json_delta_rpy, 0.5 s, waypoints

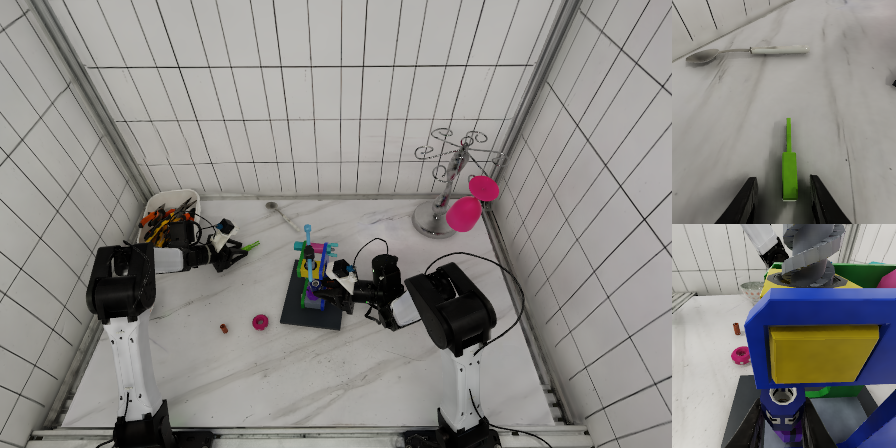R 341 -20 95, 20 97 -17, 98 -20 1, 28. L 522 230 15, 51 -70 -50, -81 -59 1, 36. Camera -126 -65 893, 65 0 -76, 0 -100 -1

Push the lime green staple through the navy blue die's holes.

{"right": {"position": {"x": 8.0, "y": 8.0, "z": 0.0}, "rotation": {"roll": -0.3, "pitch": 0.5, "yaw": -1.3}, "grip": 0.00}, "left": {"position": {"x": 0.0, "y": -4.0, "z": 0.0}, "rotation": {"roll": 0.5, "pitch": 0.2, "yaw": -0.1}, "grip": 0.40}}
